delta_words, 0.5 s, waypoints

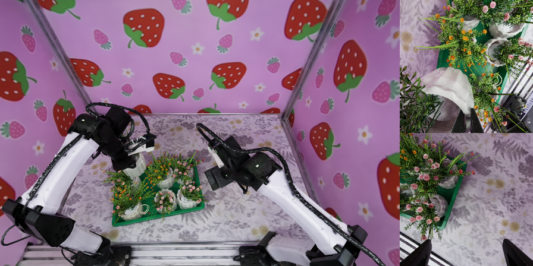R 69 643 351, -26 86 44, 86 0 51, 86. L -245 630 375, 19 98 10, 44 1 -90, 8. Camera 887, 0 77 64, 100 0 0

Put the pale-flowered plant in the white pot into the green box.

R right 84 up 9 away 23 tipaway 1 cw 5 open 4 L right 31 down 42 near 41 tipnear 1 cw 2 tipleft 1 close 8
